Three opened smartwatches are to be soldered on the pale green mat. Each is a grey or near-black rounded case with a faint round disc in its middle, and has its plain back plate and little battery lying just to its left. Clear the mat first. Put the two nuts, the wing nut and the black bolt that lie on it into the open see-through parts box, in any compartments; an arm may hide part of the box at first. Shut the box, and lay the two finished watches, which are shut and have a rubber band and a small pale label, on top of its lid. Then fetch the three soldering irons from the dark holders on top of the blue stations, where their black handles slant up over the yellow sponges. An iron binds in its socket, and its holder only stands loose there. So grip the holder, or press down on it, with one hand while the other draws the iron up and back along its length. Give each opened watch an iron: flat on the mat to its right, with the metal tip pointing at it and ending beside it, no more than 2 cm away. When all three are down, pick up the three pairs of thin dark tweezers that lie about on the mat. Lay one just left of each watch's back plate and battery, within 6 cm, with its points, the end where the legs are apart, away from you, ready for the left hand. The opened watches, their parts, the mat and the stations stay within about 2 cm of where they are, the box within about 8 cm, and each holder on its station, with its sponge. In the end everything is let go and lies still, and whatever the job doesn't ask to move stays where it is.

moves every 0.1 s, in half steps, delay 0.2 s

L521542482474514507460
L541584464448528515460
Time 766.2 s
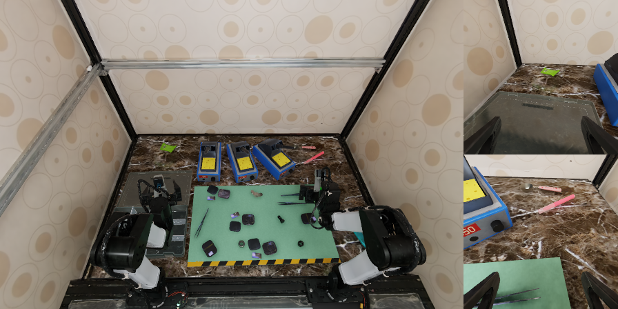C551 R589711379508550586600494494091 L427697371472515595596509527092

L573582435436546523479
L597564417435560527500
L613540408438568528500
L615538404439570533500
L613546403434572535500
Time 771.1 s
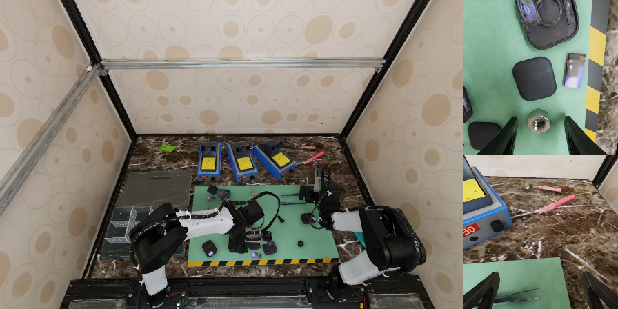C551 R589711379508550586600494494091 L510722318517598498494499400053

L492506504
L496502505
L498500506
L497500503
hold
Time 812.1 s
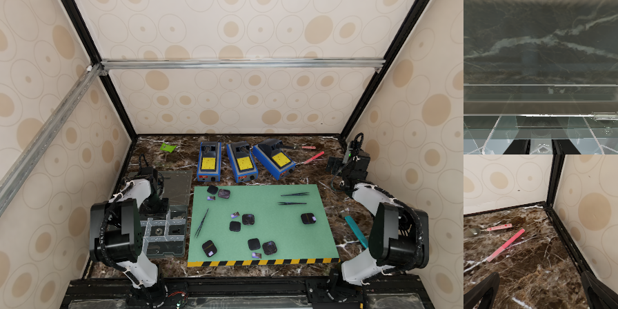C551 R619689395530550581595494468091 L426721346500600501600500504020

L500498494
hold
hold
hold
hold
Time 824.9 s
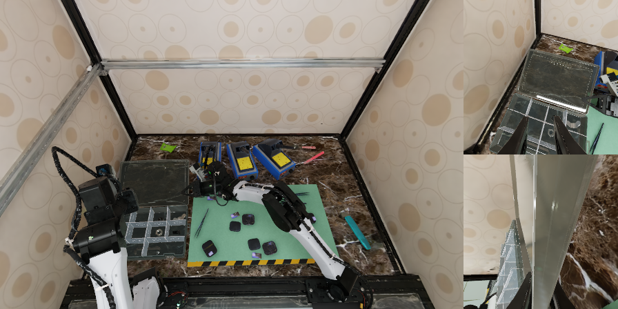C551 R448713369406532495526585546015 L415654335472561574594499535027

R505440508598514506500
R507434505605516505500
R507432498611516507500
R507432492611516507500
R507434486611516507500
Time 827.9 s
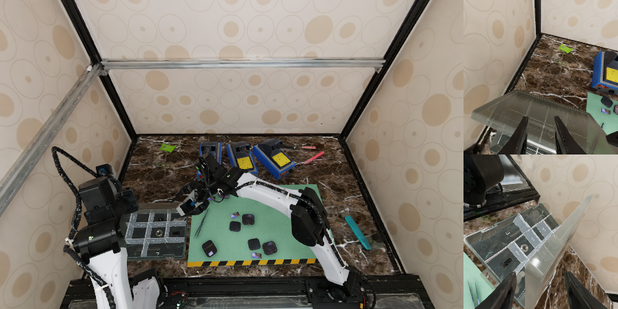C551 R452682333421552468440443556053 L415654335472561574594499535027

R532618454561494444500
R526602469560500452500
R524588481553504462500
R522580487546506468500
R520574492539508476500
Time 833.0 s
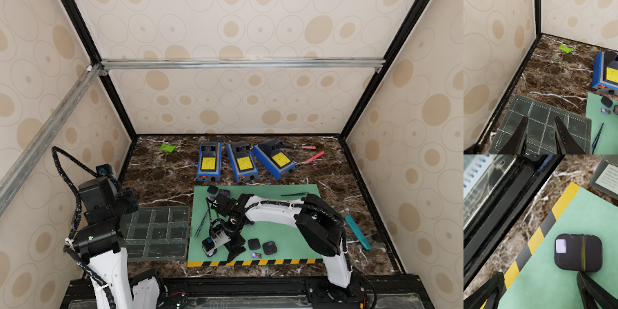C551 R491719310465584458440515579081 L415654335472561574594499535027

R435430561521510540500
R436432564521510540500
R436432564523508541500
R440438559522508538500
R446452548519504530500
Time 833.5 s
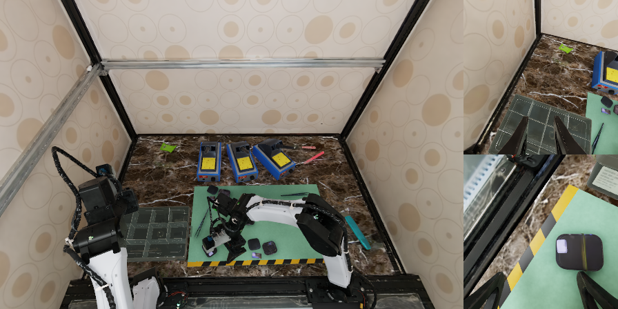C551 R490717310462582457443515580081 L415654335472561574594499535027

R455470535515502523500
R468486522511500517500
R480498514507500511500
R488500508504500506500
R494502504
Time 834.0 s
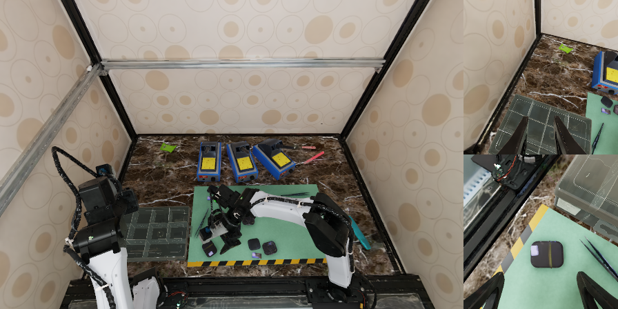C551 R484710316451579464444502583081 L415654335472561574594499535027

R499506502
R502506501
R503506499
R503506499
R503506499
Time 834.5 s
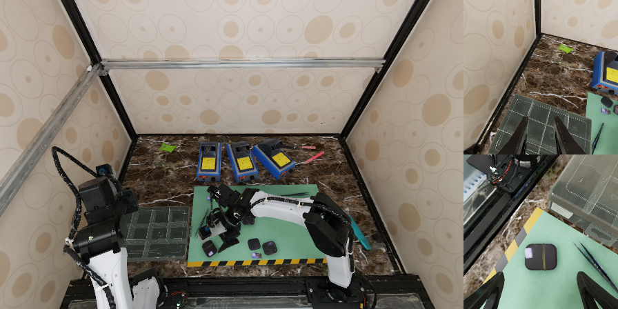C551 R483709317448578466444499583081 L415654335472561574594499535027

R503506499
R503506499
R503506499
R503506499
R491516501502502501500
R478526502503504503500
R474550495502502501500
R476574485498502495500
R482576479496502492500
R485564477498500495500
R487544482
R488536487503500499500
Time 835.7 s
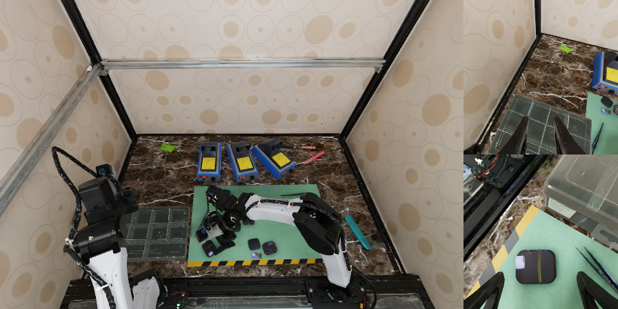C551 R480717317448578465445500583081 L415654335472561574594499535027

R492530488
R495526490
R499522491
R501520492
R501520492
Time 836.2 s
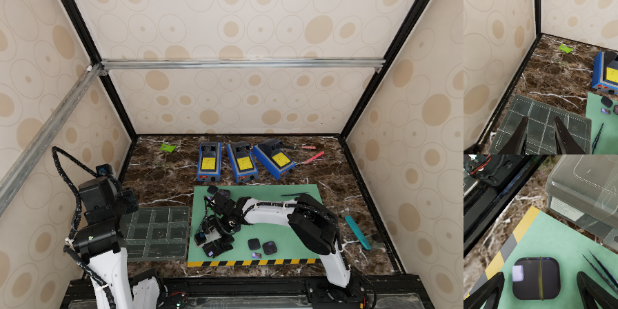C551 R478720316447578465445499583081 L415654335472561574594499535027

R501520492500500494500
R503520492500500494500
R503514497
R503506499
hold
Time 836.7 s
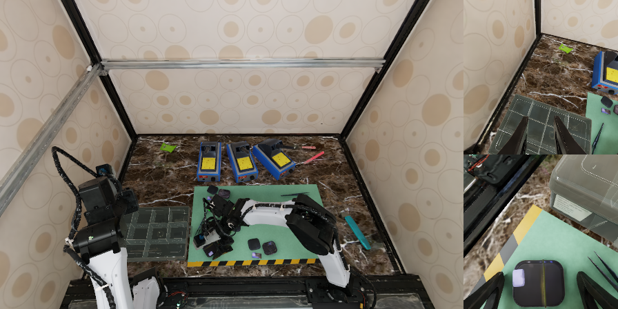C551 R478722315449578465444500583081 L415654335472561574594499535027

hold
hold
hold
R500498500500500500460
R500498500500500500460
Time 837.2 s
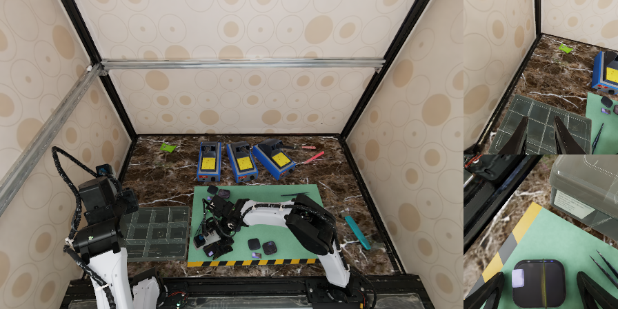C551 R478723315449579466445500583081 L415654335472561574594499535027

R500498500500500500460
R500498500500500500460
R500498500500500500460
R500498500500500500460
R509480505
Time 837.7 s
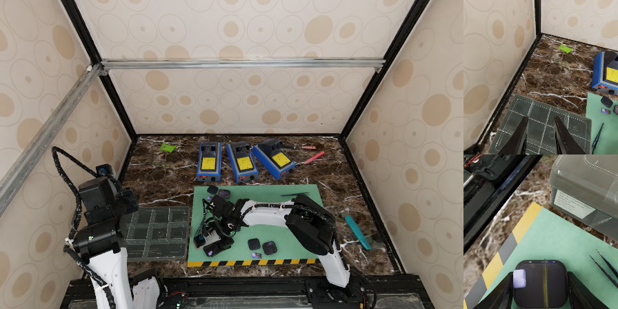C551 R478723315449579466445500583055 L415654335472561574594499535027

R517460511
R495440532501516498490
R470416553502530494490
R424402578503556492490
R394404595502576488490
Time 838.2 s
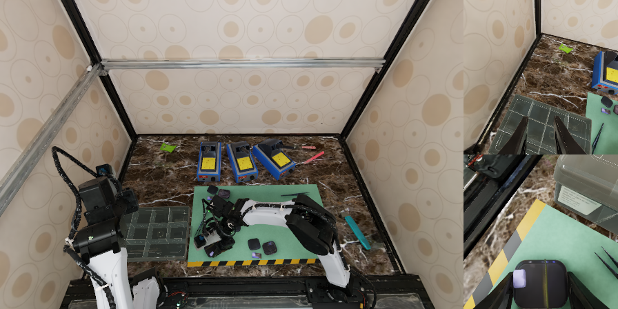C551 R479722315451580466447504585055 L415654335472561574594499535027

R380424594498576493490
R376448582495568496490
R394474561496550500490
R406480553500536506490
R445504533500524504490
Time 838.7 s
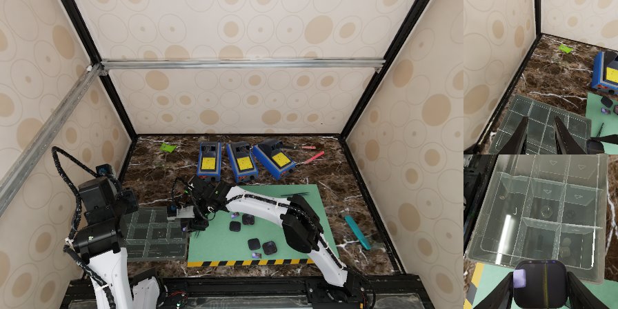C551 R454704332441580489481500598056 L415654335472561574594499535027

R471520521499514502490
R490522511500508500490
R488516510
R486514508
R486514508
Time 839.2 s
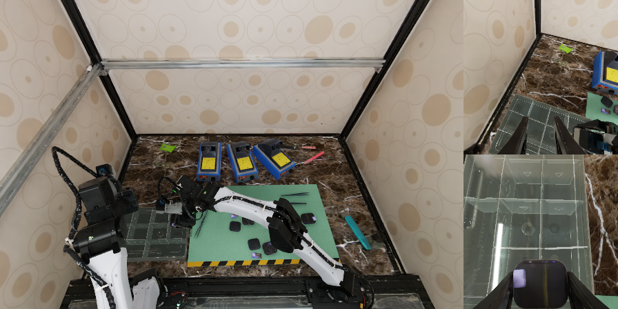C551 R446707336441581495493501600056 L415654335472561574594499535027

R486512508
R486504508504502506490
R489504507
R492504505
R492504505
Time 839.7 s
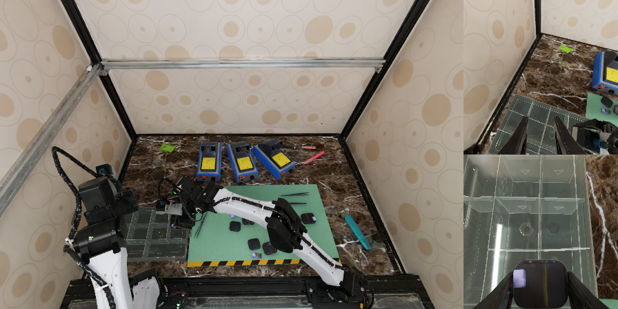C551 R446709336440580495494501600056 L415654335472561574594499535027

R492504505
R492504505
R494504504
R497504503
R499502502
R499504502
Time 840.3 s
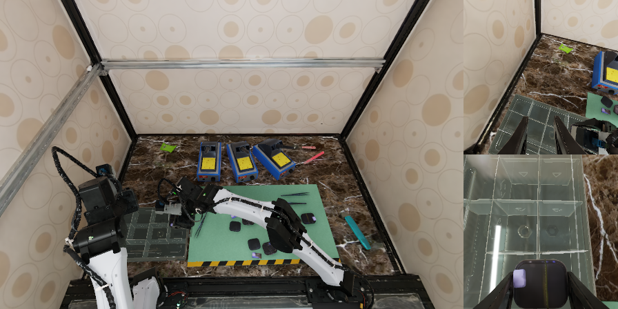C551 R445709337439579497495500600056 L415654335472561574594499535027

hold
hold
hold
R500502500499500497516
R500504500499500497516
R502502501499500497515
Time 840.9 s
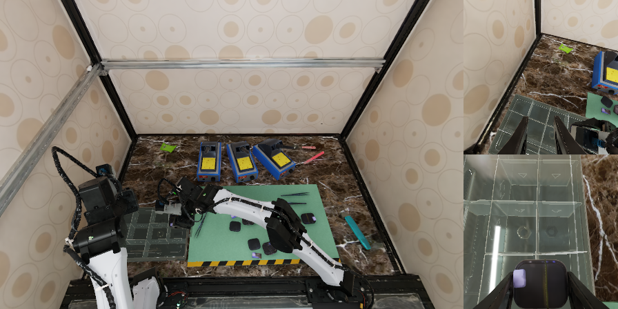C551 R444709337439579497495500600056 L415654335472561574594499535027

R505502498
R507502498
R505502498
R511484498
R516466497
R525434501500502500511
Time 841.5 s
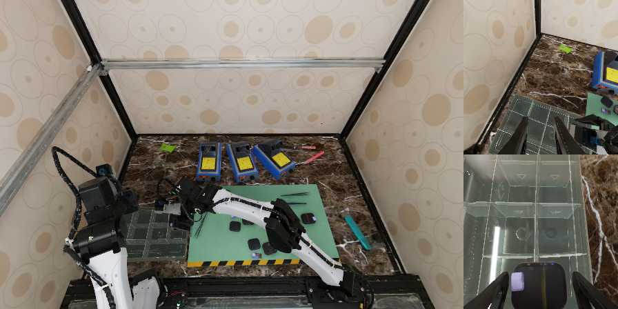C551 R444709337439579497495500600070 L415654335472561574594499535027

R532402505502504505511
R570406513504514506506
R604408517505524510500
R635416522506534513500
R639422539511542517500
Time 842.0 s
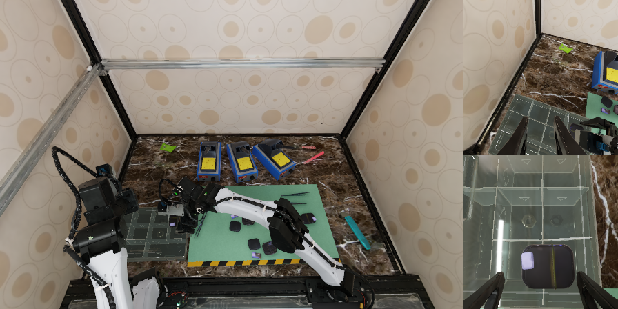C551 R452709334445584495496503600080 L415654335472561574594499535027

R637434544512544519500
R635444539513546518500
R637450534511548517500
R638454532512548515500
R642458531512552515500
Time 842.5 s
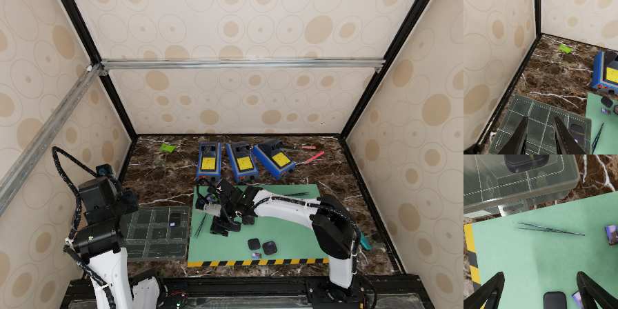C551 R486708335452587506521504598080 L415654335472561574594499535027

R645462530512554513500
R648468527511558510500
R648474527510560508500
R651480524510562508500
R655486519509564505500
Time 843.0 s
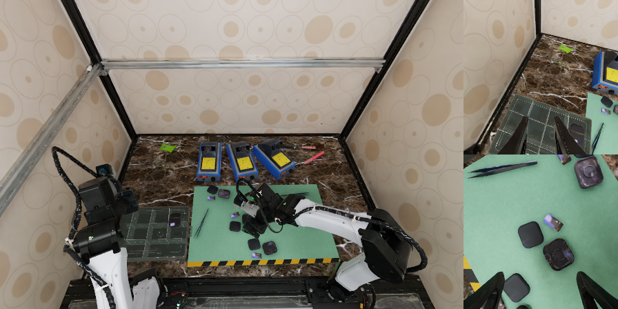C551 R519708336459589522551503586080 L415654335472561574594499535027

R659492514508568503500
R660494512508570503500
R659498514508572503500
R658500512508574503500
R641500510508568503500
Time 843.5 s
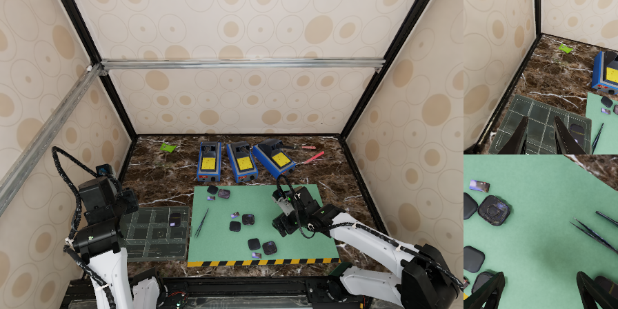C551 R551708339473588539583500556080 L415654335472561574594499535027

R627500509508560501500
R592498506508544501500
R564496505508532501500
R533494504508518501500
R516492504509510503500
